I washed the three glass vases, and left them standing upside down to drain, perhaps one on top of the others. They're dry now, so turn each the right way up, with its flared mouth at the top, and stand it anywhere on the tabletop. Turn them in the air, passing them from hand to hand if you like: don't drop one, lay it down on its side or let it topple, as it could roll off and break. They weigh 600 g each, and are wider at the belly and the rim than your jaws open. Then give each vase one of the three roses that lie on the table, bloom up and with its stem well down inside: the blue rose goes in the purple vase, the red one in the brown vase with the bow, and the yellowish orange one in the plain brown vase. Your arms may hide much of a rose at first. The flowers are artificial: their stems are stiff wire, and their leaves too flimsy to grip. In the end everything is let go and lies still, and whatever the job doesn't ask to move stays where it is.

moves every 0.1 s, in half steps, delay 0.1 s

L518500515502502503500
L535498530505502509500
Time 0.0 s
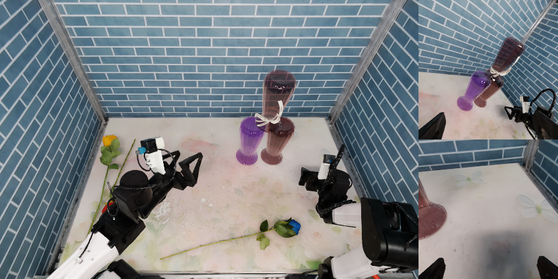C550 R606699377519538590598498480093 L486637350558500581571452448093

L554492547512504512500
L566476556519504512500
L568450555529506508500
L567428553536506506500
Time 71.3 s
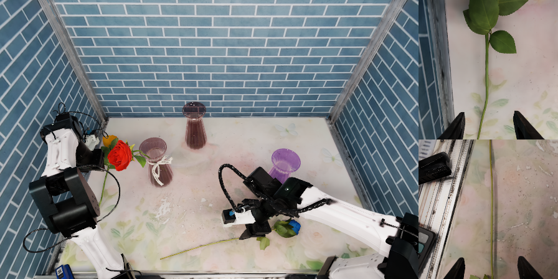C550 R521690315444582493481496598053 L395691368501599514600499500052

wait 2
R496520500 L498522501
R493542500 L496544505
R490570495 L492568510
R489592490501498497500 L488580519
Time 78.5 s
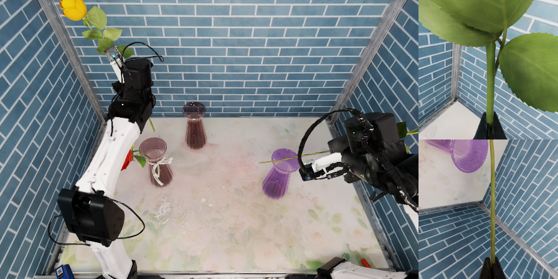C550 R579622341506561579459430558002 L433613412453513587585480548003

L502500496
L501500497
L502502496
L502502496
L501502497
L501502497
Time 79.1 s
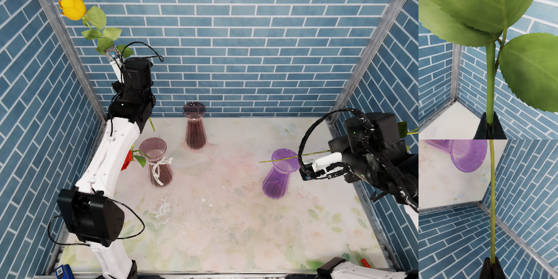C550 R579622341506561579459430558002 L433612411453513588585479548003

L502506499
L501510502
L501510502
L501510502
L501508502
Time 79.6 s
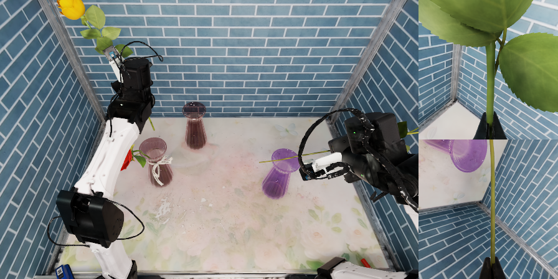C550 R579622341506561579459430558002 L432612411453512588585479548003

L501506502
L500506500
L500506500
L500506500
hold
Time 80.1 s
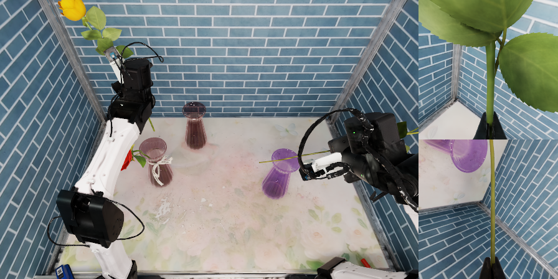C550 R579622341506561579459430558002 L432613411453513587585480548003

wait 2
R508490502504500495499 L513488502504498500498
R518480503506502491499 L524478502511496498498
R534464503512504486499 L540462501519492496498
R545452501518504480499 L552448501526490493498
R557444494522506475499 L565436503535486488498
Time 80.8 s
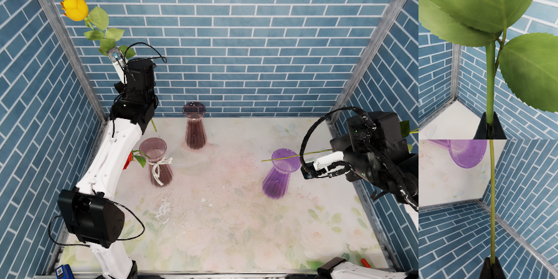C550 R582620342510559580458430557002 L437611410453511588585478548003

R563444485524504469499 L569436505540482485498
R559452481522504470499 L560448506537480484498
R545480485517502474499 L564462506536480483498
R532502490513502478499 L568468504538478482498
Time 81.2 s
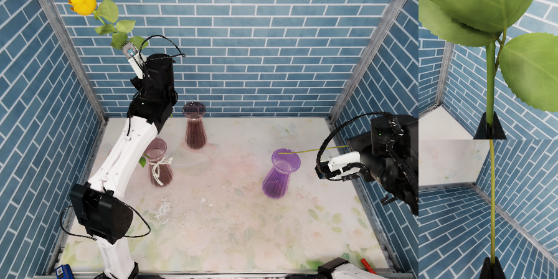C550 R589615340517550585453428552002 L448603410450500587582466547003

R521510496509502483499 L558474503534480482498
R513518499507502489499 L549500503530484484498
R510526501508500490499 L536522502524484486498
R507546503505500492499 L522546501517488490498
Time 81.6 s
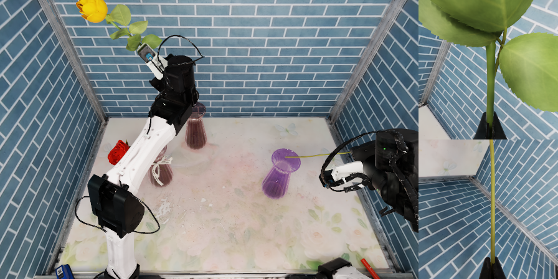C550 R592621338520547586449430550002 L458601410444490582575451545003

R507550503506500494499 L513570506507490496498
R502548508509500495499 L512586509
R498548513507500496499 L508576502
R488540526502500492499 L508568498506498499498
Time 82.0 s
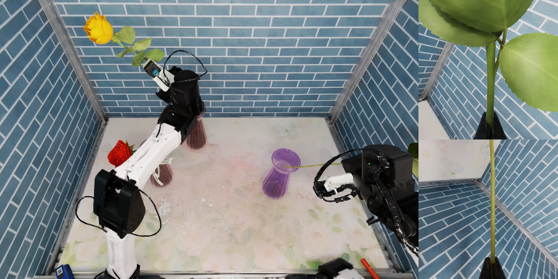C550 R593634338521548585448432551002 L459615411440491580572451548003

R480530536498502489499 L506564494508500498498
R465524547488502479499 L509562495508500498498
R459522555482502474499 L514560496510500497498
R456518559479504469499 L524558504508500498498
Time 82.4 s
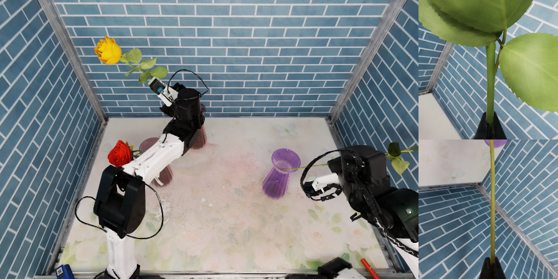C550 R586640345522551583442439554002 L459629411440491580572451548003

R462512553479506469499 L532566514504500502498
R469516545481506469499 L547576532493498511498
R473520537481506469499 L558588546481498523498
R488514519487506475499 L550570540480498521498
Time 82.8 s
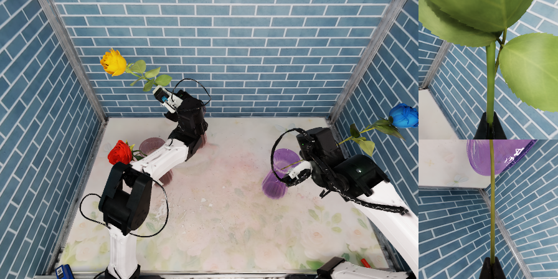C550 R578646356530558576434455561002 L464638414441489580573452548003

R490518515489506478499 L544552534484498519498
R495520510490504480499 L537534527489498516498
R495518510491504482499 L534530526490498515498
R494522509492502484499 L533544524488500514498
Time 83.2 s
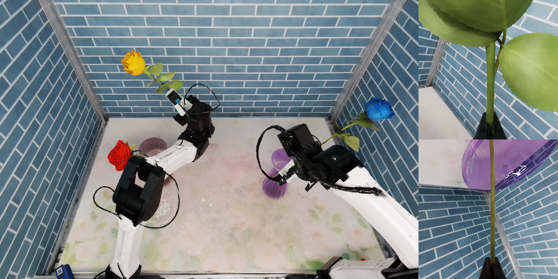C550 R575652359535561571432464564002 L468644418441490580577461551003

R496518505495502484499 L531548521488500514498
R499516503496502486499 L528542518490498511498
R499518503496502486499 L524534516494498509498
R501518502496502486499 L522530513495498508498
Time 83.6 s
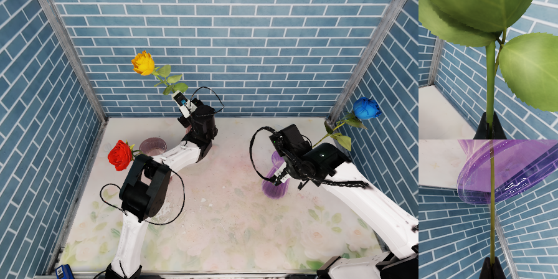C550 R573655361537561570431467565002 L471649421442491581578467553003

R500516500497502488499 L519528512496500505498
R502514499497502488499 L519528512496500505498
R503514501495500489499 L521530511496500505498
R504514500495500489499 L521530511496500505498
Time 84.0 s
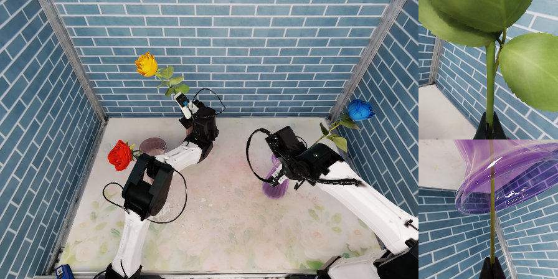C550 R573658362538561569431468565002 L471652421442491581579468553003

R503510498495500489499 L520526509496500505498
R505506497495500489499 L517520509
R507502496497500488499 L516514507
R506500494498500489499 L516514507
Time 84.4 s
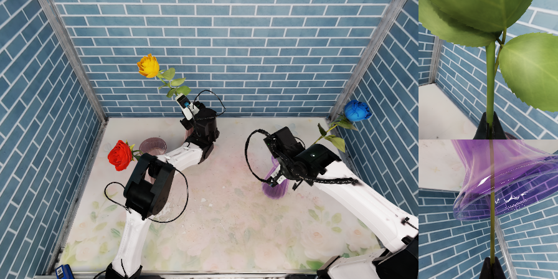C550 R572659362538561569431469565002 L472653422442492581579469553003

R508500493498500489499 L514514508
R508500493497500490499 L516514507
R508500493497500490499 L513514506
R506500494497500490499 L508510502
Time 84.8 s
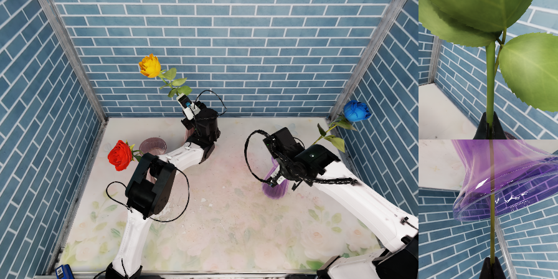C550 R572659362539561569431469566002 L473654422442491581579470553003

R504500495496500493499
R502502496
L498496501
hold
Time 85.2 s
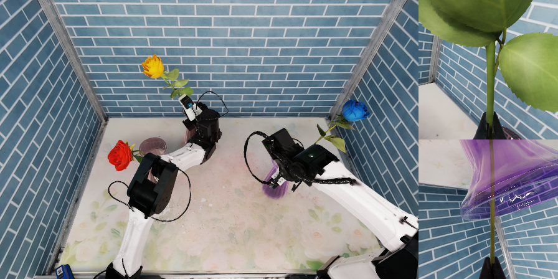C550 R573659361541560568430473566002 L474655422442492581579471554003

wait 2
R499496503
R499496503
R499496503
R499496503
hold
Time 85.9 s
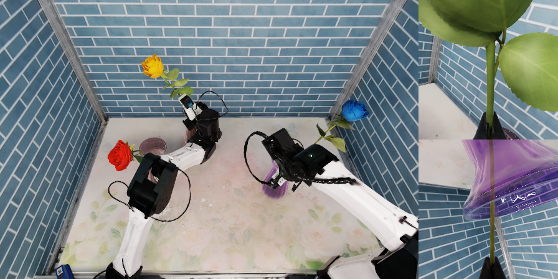C550 R573659361541561568430473566002 L474655422442491581579471554003

hold
hold
hold
R500500500501500502540 L500502500500500500540
R500500500501500502540 L500502500500500500540
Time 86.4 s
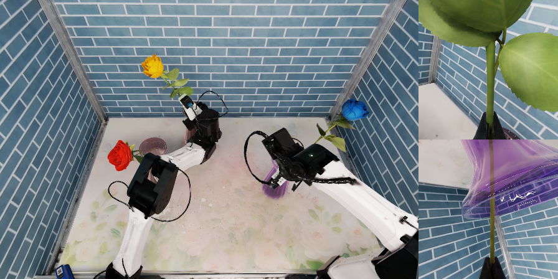C550 R573659361541561568430473566015 L474655422442491581579471554016

R498500501501500502537 L500502500500500500536
R498500501501500502512 L500502500500500500511
R498500501501500502506 L500502500500500500506
hold
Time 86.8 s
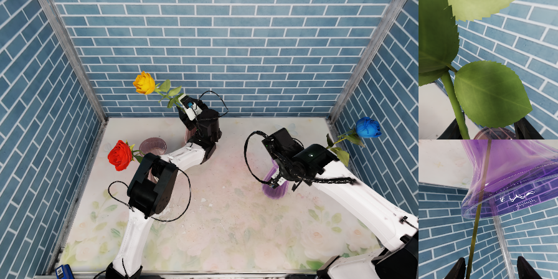C550 R573659361541560568430473566052 L474655422442491581579471554052

hold
hold
R487500482 L512500486
R478498467 L524498469
R463496443 L538496447
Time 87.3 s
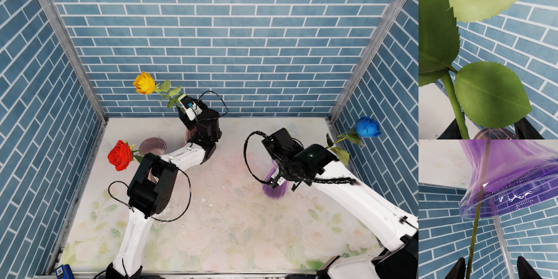C550 R571659360540561569429472565052 L475654422442491581579470554052

R459490429 L548494429
R477490443501506497500 L534488440
R485494441499510494500 L526468435
R484494435499510494500 L520454429505496497500
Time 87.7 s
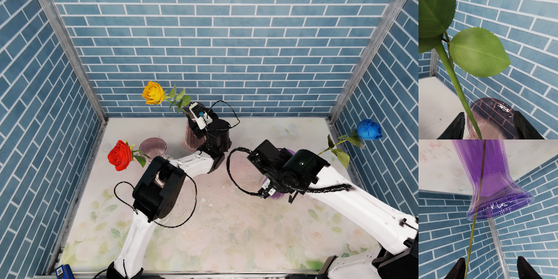C550 R563657352536561570429470563052 L485659414445492583581473552052

R487494444500508493500 L506454440505494497500
R504514444499498491500 L511468433500500500500
R524528448500494488500 L516482430496504505500
R529536447499488487500 L515492425491506508500
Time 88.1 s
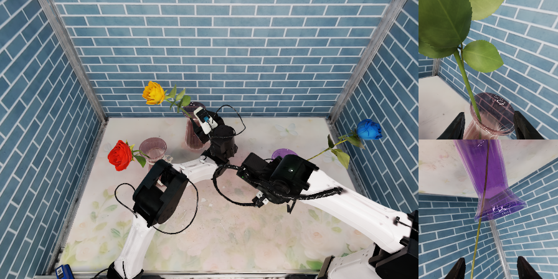C550 R559659345536562570427471562052 L488657407444492582581473552052

R526526454499488487500 L513494433494508509500
R524518467499494487500 L506494445494506509500
R524516474496498486500 L499494456494506506500
R525514476495500484500 L496492463494504506500
